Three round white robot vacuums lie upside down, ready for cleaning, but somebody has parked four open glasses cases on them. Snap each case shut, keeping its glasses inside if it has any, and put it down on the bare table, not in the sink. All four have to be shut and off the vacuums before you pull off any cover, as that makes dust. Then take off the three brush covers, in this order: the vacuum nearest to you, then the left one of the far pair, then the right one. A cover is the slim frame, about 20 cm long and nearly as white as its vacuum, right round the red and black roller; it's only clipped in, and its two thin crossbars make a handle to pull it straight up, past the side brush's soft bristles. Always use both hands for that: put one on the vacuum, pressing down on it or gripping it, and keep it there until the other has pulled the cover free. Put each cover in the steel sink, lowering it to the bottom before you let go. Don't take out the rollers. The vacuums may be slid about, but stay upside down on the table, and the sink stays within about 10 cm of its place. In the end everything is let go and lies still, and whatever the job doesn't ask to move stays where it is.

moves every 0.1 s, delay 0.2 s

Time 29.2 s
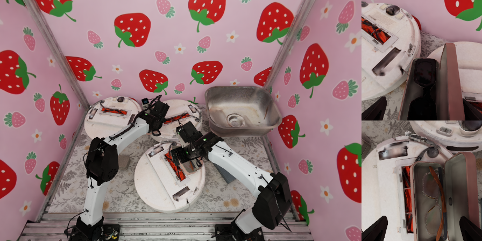C551 R505690351473590535589510544095 L459693412472560575592494539095

R504510492496499498500 L509511502497499502500
R504510493497499498500 L511508503
R504509493497499497500 L509507502
R503508495497499498500 L508508502
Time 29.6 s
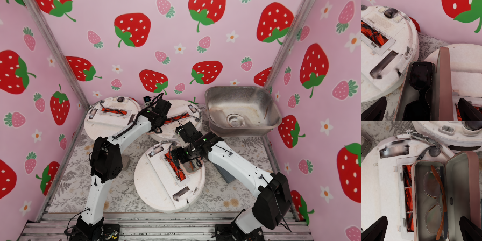C551 R505691350473590533589510545095 L461692415471561574592496539095

R502504498 L507509502
R501503499 L509509503
R500503500 L509509503
R500502500 L507511501
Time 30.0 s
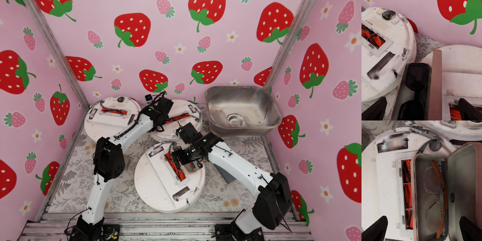C551 R506692349474591531588510546095 L463691416471560574592496539095

L504512500
L503513499
L503512500
L503512501
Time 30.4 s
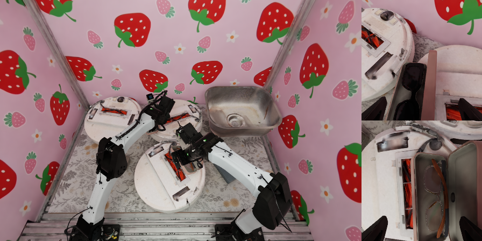C551 R506692349474591531588510546095 L464690416471561574592496539095

L503511501
L503511501
L503506500
hold
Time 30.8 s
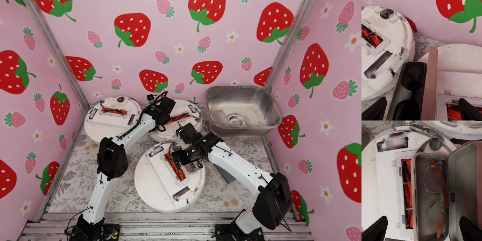C551 R506692349474591531588510546095 L464692416470561573592497540095

L500498500
L499498501
L499499500
hold
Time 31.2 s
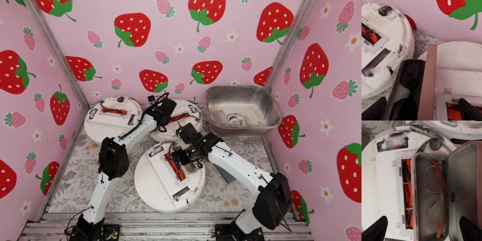C551 R506692349474591531588510546095 L465694416470562573592498540095

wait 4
R495498497 L498487499
R490496494 L495476498
R486494492 L491468497499506499493
R482491491 L489465495498512498493
R482482494 L483473492495519498486
R484476496503503501500 L480472494496523495486
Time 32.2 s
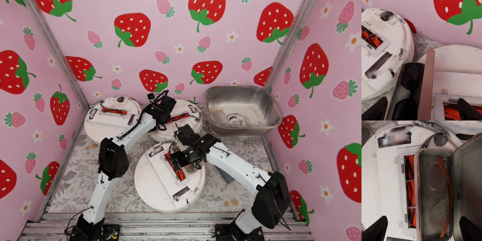C551 R504694346474593528588510547095 L465689416471561573592498538091

R488471498504503501500 L481478498498527493486
R491470498503503500500 L485485501499529492486
R496469499504504499500 L489493501499531493486
R499467501505505498500 L492495502500532492486
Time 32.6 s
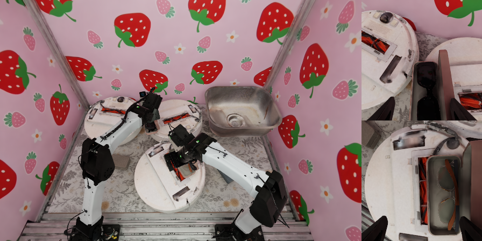C551 R499689344473592528587511547095 L455686412484568572597498523071

R506472507508509497500 L495496501500533492486
R511477514511511495500 L496494500501533491486
R516490523514514494500 L498496500503529492486
R516498530516516494500 L501501499503525493486
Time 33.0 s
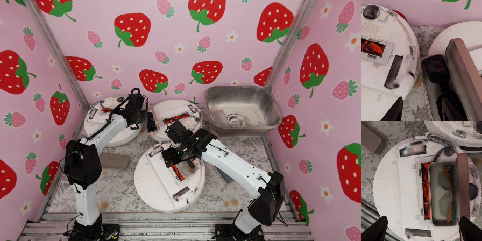C551 R498681344475591533589508544095 L447691412504573568600494500049

R516504535518517495500 L506508499504519494486
R516508538520517495500 L509513501505514495486
R515505539520516496500 L510513502506510496486
R512500539520516497500 L509507505507507496486
